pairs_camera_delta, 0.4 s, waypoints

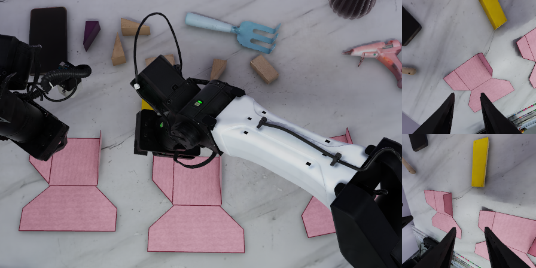R -83 17 814, -42 21 88, 91 12 41, 48. L -255 5 796, 12 22 97, 81 54 -22, 45. Camera 850, 2 -38 -92

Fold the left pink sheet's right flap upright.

R: position x=+179 y=+15 z=-33 rotation rx=+2.6 ry=+15.1 rz=-12.1 grip=+1 | L: position x=-5 y=+3 z=+0 rotation rx=-0.7 ry=-1.6 rz=-0.5 grip=+1
